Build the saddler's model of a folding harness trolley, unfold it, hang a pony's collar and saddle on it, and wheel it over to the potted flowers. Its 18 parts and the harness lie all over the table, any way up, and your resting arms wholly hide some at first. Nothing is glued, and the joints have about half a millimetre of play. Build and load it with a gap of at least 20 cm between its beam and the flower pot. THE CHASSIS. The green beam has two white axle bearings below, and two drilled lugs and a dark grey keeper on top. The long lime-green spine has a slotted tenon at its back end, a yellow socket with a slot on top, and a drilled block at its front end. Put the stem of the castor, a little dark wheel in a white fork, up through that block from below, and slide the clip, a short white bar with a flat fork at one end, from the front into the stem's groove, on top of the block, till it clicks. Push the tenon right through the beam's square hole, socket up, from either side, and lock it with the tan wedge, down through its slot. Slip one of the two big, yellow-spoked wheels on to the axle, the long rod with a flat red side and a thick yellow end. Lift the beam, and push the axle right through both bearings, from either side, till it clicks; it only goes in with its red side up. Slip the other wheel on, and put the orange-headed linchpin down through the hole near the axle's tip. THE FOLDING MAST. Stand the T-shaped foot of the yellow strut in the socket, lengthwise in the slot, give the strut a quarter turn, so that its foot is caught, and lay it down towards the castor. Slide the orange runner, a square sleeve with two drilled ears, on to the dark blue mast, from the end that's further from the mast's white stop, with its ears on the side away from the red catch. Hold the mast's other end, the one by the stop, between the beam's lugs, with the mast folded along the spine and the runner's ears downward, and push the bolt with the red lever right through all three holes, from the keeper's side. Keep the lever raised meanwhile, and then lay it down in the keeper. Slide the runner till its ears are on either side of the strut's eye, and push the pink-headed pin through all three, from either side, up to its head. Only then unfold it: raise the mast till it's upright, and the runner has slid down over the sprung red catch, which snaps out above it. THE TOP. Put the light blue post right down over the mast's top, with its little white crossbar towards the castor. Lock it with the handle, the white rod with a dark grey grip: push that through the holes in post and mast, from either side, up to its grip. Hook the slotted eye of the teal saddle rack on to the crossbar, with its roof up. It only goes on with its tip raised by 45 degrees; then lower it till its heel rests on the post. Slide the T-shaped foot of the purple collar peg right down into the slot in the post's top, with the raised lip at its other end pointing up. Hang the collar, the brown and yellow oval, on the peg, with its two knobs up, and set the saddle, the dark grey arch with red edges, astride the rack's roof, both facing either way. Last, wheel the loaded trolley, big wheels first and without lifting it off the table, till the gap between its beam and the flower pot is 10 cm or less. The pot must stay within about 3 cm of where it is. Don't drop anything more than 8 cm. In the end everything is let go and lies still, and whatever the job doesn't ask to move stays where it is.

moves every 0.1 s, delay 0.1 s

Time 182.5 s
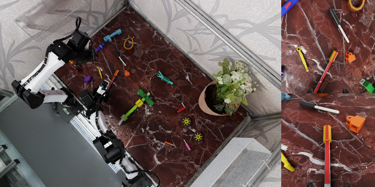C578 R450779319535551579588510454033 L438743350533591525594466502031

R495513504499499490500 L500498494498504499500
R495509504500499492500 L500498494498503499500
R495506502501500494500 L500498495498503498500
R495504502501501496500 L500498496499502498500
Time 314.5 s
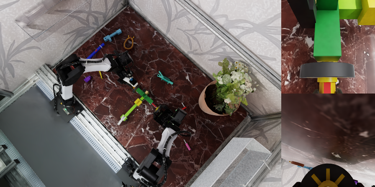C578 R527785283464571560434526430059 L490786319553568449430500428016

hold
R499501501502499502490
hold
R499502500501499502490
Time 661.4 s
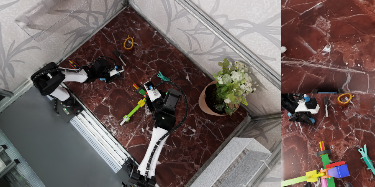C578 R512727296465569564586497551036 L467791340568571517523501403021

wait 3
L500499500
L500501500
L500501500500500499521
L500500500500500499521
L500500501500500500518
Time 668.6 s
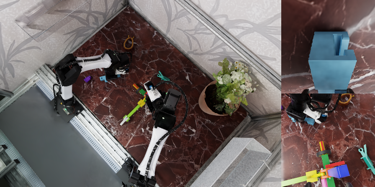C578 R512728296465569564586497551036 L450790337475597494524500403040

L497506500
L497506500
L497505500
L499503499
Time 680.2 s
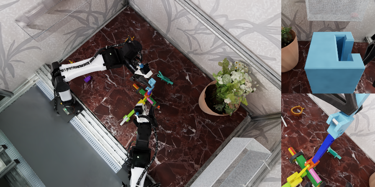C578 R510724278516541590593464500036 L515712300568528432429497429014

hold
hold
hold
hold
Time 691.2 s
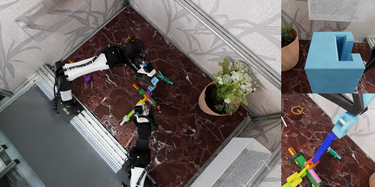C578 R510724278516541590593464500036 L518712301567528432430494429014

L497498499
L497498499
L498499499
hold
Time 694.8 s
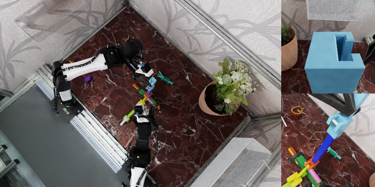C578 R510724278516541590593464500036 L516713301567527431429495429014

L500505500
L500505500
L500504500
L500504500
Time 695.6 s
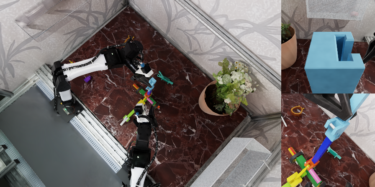C578 R510724278516541590593464500036 L516715301567527431429494430014

L500501500499500500490
L501500500
L501503500
L501506500
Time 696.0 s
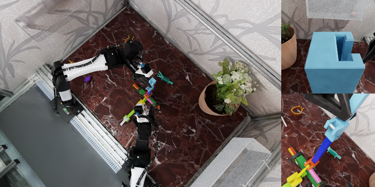C578 R510724278516541590593464500036 L516716301567527431429494430014

L500510500
L500511500
L500506500
L501504499
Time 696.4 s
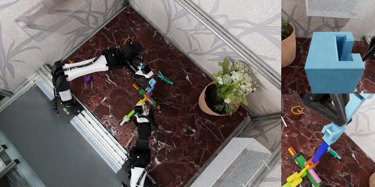C578 R510724278516541590593464500036 L516719301567527430429493430014

L500503498
L500505498
L500506498
L501504498
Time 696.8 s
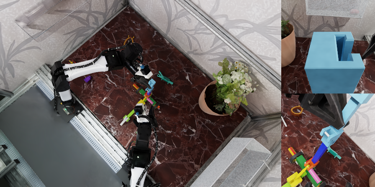C578 R510724278516541590593464500036 L515720301567527430429493430014

L501502498
L501501498
L501501498
L501501498
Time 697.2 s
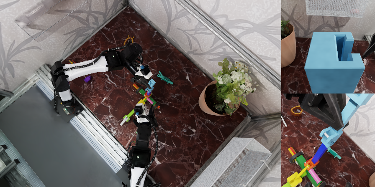C578 R510724278516541590593464500036 L516721301567526431429494429014

L501501498
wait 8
L500500500
hold
hold
hold
hold
L500500499500500500521
L500500499500501500521
L499500500500501500517
L500500500
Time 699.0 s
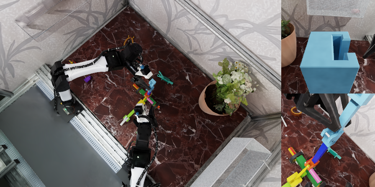C578 R510724278516541590593464500036 L516721301567526431430494429033

hold
hold
hold
hold
L497498504
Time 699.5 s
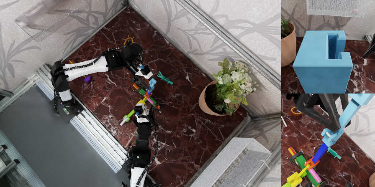C578 R510724278516541590593464500036 L516721301567527431430493429033

L493496509500500499500
L491496511
L489495513
L487493512
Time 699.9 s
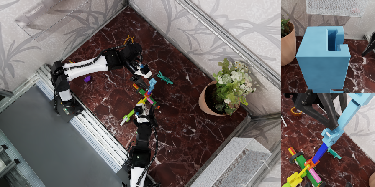C578 R510724278516541590593464500036 L514721302567527431430493429033

L486492510
L486491510503498500500
L487492511506495501500
L483499519512491503500
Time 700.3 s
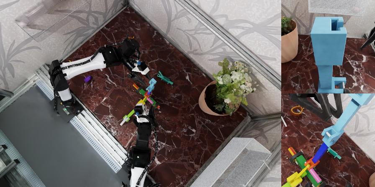C578 R510724278516541590593464500036 L511720306568528432431493428033

L479506529517488504500
L476516537519487506507
L475525540520488508507
L478528534517490509500
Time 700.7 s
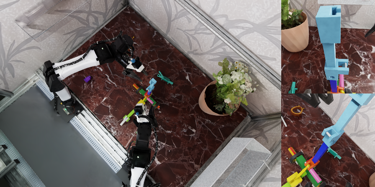C578 R510724278516541590593464500036 L505720313573538443438503422037

L478533532516492511500
L476536532515493512500
L475536533515493512500
L473537534515494513500
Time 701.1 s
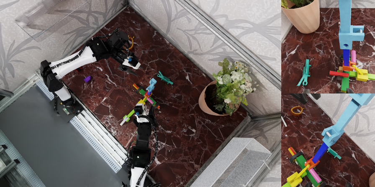C578 R510724278516541590593464500036 L500726324574551456444511418039

L473537533515496513500
L472537534515496513500
L472540534515497514500
L472542534514498516500
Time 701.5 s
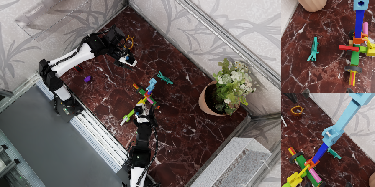C578 R510724278516541590593464500036 L493734334571564469447518417039

L472543534513499517500
L479537524509500514500
L480539525508500515500
L479539527508501515500
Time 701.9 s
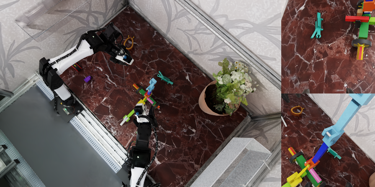C578 R510724278516541590593464500036 L486741343564574479445524420039

L475543532509501517500
L480535526507500514500
L480533525507501514500
L479533526508503515500
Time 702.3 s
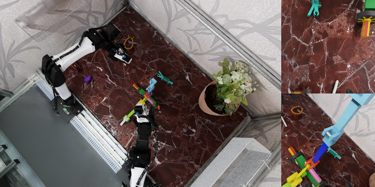C578 R510724278516541590593464500036 L481750350555582485442524422039

L476538531508503517500
L474542533508503519500
L472543532508504521500
L474539529507505520500
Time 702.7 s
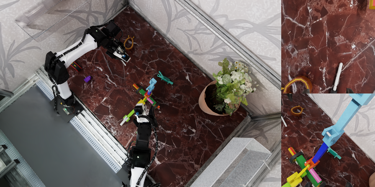C578 R510724278516541590593464500036 L476758359544590492437524426039

L473538528506506520500
L474536525505506520500
L475534522504506519500
L479528515502504516500
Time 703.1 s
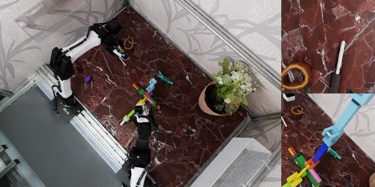C578 R510724278516541590593464500036 L471766368530596497430520432039

L480525512501504516500
L481523510500504515500
L482523509500504514500
L482523506499503514500
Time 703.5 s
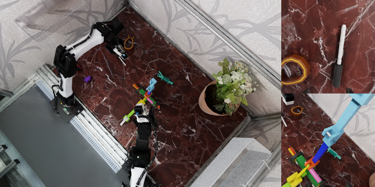C578 R510724278516541590593464500036 L469770372521598501425517436039

L482522505498502513500
L484520505498502512500
L486518503498501510500
L486518501497502512500
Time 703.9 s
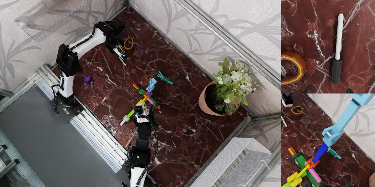C578 R510724278516541590593464500036 L467773374513599502421512439039

L487519500498503514500
L488519500497503514500
L487518497497502512500
L488516495496501509500
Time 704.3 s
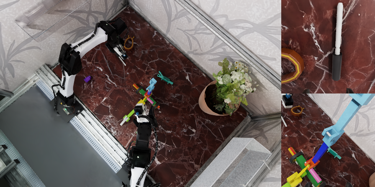C578 R510724278516541590593464500036 L466775377507600504420508441039

L489513493496501508500
L490513493496501507500
L491513494496500507500
L491513494496500506500
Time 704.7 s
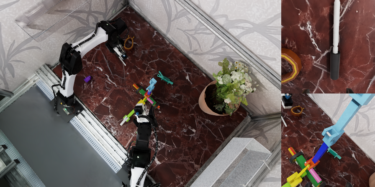C578 R510724278516541590593464500036 L465775377505600503419506442039

L492512494496500506500
L495509496497500504500
L496505497
L499502499
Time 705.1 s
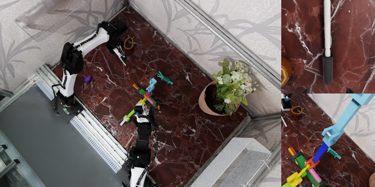C578 R510724278516541590593464500036 L463778375500600500419500442039

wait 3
L500505501
L499510502
L500515502
L500520503499499499500
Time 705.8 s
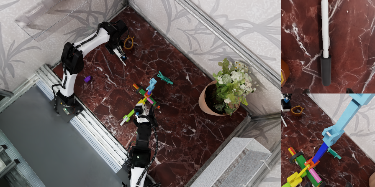C578 R510724278516541590593464500036 L463779375499600500419499442039

L502521503
L503520504
L503519503
L503518503
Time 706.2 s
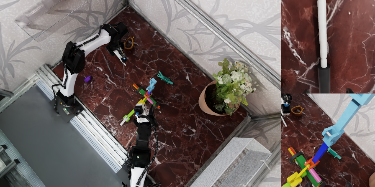C578 R510724278516541590593464500036 L462785375499600499419498442039

L503515502
L503513502
L503512502
L502512501
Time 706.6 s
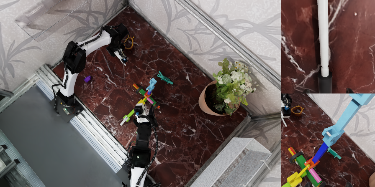C578 R510724278516541590593464500036 L463788375499600499419499442039

L503513500
L504513499
L503510500
L502507500
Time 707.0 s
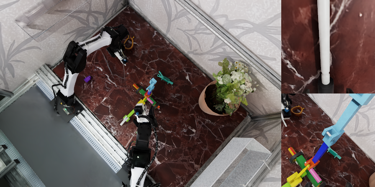C578 R510724278516541590593464500036 L463791375499600499419499442039

L502505500
L502504500
L501504500
L501504499
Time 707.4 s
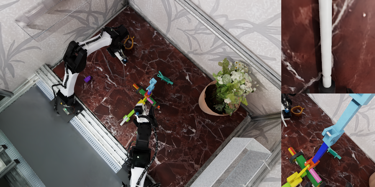C578 R510724278516541590593464500036 L463792376499600500419499442039

L501503499
hold
hold
hold
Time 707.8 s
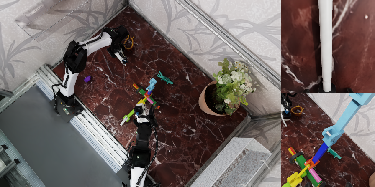C578 R510724278516541590593464500036 L463792375500600499419500442039

L500499500500500500460
L500500500500500500460
L500500500500500500482
L500500500500500500485
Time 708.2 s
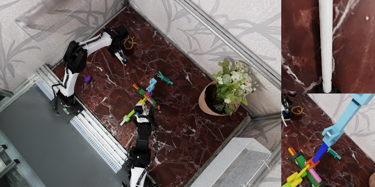C578 R510724278516541590593464500036 L464792375501600499419500441015

L500500500500500500485
L500500500500500500485
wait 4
L500495500
L500490500
L500485500
L500480500
L501477500501497500490
L502477500501494499490
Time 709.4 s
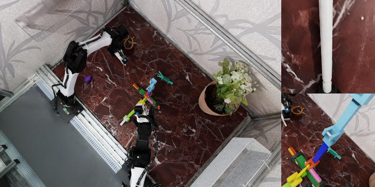C578 R510724278516541590593464500036 L463791375500600498419499441015

L502477496501488500490
L503475493501483499490
L506475488502478499490
L507474486503476499490
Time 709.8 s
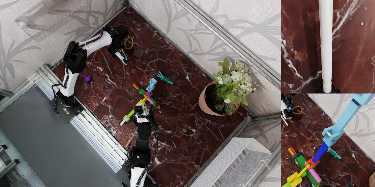C578 R510724278516541590593464500036 L463790374498600497426496432015

L508473483503474498490
L506475481503473498490
L504479480503473499490
L505482481503472499490
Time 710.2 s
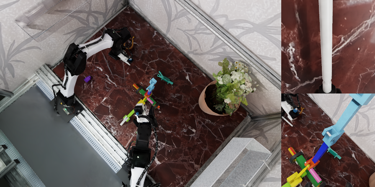C578 R510724278516541590593464500036 L466787368498600497444496417015

L507483482504472498490
L508484483504472498490
L508485484505472497490
L509486485505472497490
